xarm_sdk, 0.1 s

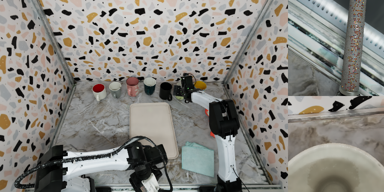R 605 -208 74, 74 -5 -67, -9 -100 -2, 81. L 25 34 126, -26 -23 -94, -56 83 -5, 76. Camera -120 64 882, 64 -2 -77, -1 -100 1
right.set_servo_cartesian([604.9, -208.0, 74.3, -178.5, -48.0, -6.1])
right.set_gripper_position(729)
left.set_servo_cartesian([25.1, 33.7, 126.2, -177.2, -20.3, -147.2])
left.set_gripper_position(684)

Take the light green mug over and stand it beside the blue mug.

right.set_servo_cartesian([610.8, -212.8, 74.0, -179.8, -49.4, -5.6])
right.set_gripper_position(360)
left.set_servo_cartesian([17.1, 51.7, 108.6, -181.1, -15.9, -148.1])
left.set_gripper_position(686)
